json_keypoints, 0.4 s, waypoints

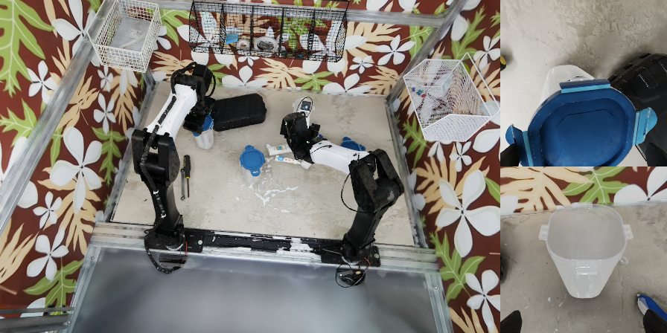R 457 -117 127, 86 -12 -49, -14 -99 0, 93. L 413 257 161, 24 8 -97, 94 -25 21, 93. Camera -178 43 944, 47 2 -88, 7 -100 2
{"right": {"points": [353.6, -102.6, 186.3, 465.2, -61.4, 127.4, 449.1, -173.5, 127.5]}, "left": {"points": [384.6, 247.3, 277.4, 466.8, 242.9, 173.3, 359.9, 271.0, 149.2]}}

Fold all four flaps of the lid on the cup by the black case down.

{"right": {"points": [354.6, -102.2, 185.1, 465.9, -60.4, 125.8, 449.9, -173.5, 125.9]}, "left": {"points": [401.8, 245.0, 272.4, 470.4, 244.2, 158.5, 360.3, 273.3, 149.3]}}
